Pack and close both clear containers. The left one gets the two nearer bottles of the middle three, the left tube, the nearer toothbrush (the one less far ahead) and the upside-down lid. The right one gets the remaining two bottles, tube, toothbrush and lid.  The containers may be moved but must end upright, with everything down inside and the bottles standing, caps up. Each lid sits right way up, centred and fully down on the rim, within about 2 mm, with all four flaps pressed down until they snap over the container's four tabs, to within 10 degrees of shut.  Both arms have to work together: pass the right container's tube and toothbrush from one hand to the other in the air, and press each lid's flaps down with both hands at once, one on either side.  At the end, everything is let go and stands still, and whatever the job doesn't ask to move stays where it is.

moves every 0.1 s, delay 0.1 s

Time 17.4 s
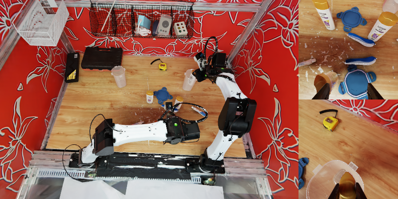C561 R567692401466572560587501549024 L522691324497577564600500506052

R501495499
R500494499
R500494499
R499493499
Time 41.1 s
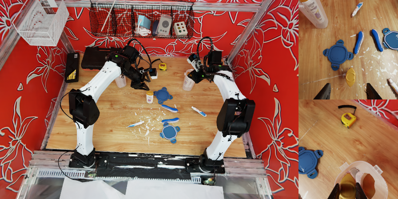C561 R559690396459576551578500563025 L500682371565576495487505401049

L502524497495503501500
L501524497495502501500
L502523498495502501500
L502521498495502500500
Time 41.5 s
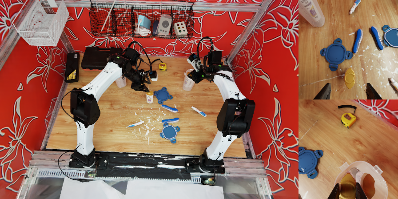C561 R559690396459576551578500563025 L500686370564577494485504401049

L502517498496501500500
L501516498495501501500
L501514498495501501500
L501512498496501501500
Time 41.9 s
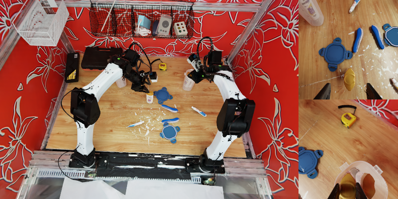C561 R559690396459576551578500563025 L500688371564577493485504401049

L501511498496501501500
L501511498496501501500
L501509498496501501500
L500505498
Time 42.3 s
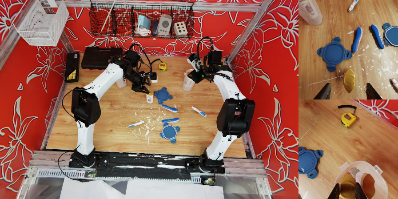C561 R559690396459576551578500563025 L501690370564577491484502401049

hold
L500495500
L500495501
L500497501
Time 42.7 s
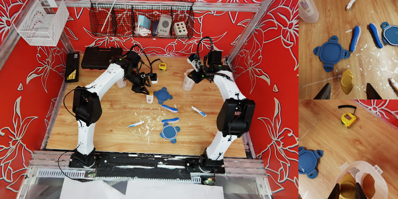C561 R559690396459576551578500563025 L501691370563577489484499401049

hold
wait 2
L501504500501504499500
L503509501501507499500
L504514502501506499500
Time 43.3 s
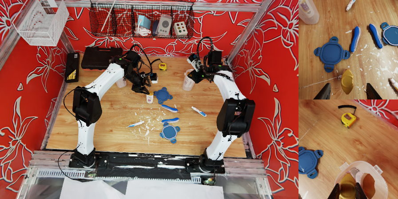C561 R559690396459576551578500563025 L501691370563577489482501402049

L502517502500504500500
L501517501
L500516500
L500518499
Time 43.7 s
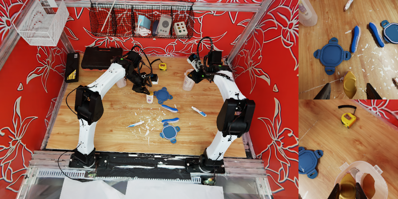C561 R559690396459576551578500563025 L502693371563576487478502402049

L499520498
L499518498498500501500
L499515499
L500511499
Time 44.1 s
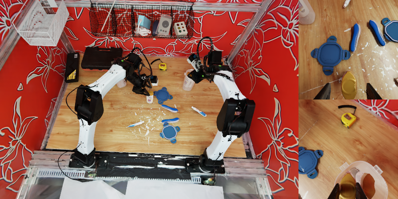C561 R559690396459576551578500563025 L502696370563576487478502403049

L500510499
L499511498
L499511498
L499511498
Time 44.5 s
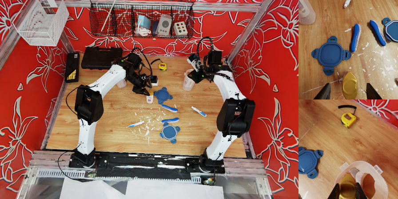C561 R559690396459576551578500563025 L502696371563576487478502403049

L499508499
L500505500
L500503500
hold
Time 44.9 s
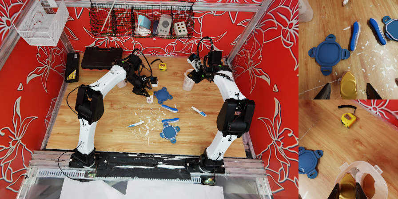C561 R559690396459576551578500563025 L502699370563577486478500403049

hold
hold
hold
L500499500500500500460
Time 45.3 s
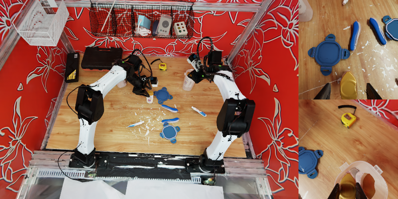C561 R559690396459576551578500563025 L502699370563577486478500403049

L500499500500500500460
L500499500500500500469
L500499500500500500477
L500499500500500500477
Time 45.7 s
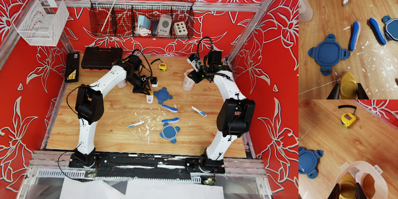C561 R559690396459576551578500563025 L502699370563577486478500403024

L500499500500500500477
L500491500
L500484499
L495474503501494500490
L490467506501487500490
L478458512502480500490
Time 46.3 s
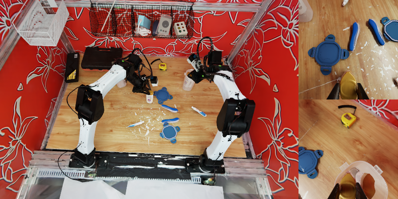C561 R559690396459576551578500563024 L501697370562577485479498402024

L468446517504474500490
L458437524506470500490
L452437528505468500490
L452442528504468500490
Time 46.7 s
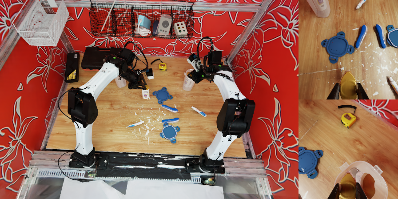C561 R559690396459576551578500563024 L494686374564577499500498400024

L454444527503469501490
L455444525504469501490
L456442523504469500490
L457445521504468500490
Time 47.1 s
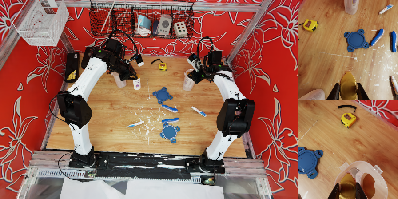C561 R559690396459576551578500563024 L481675383561578516529497404024

L457447521504468500490
L458453521504467500490
L458458522505467500490
L458466523505467500490
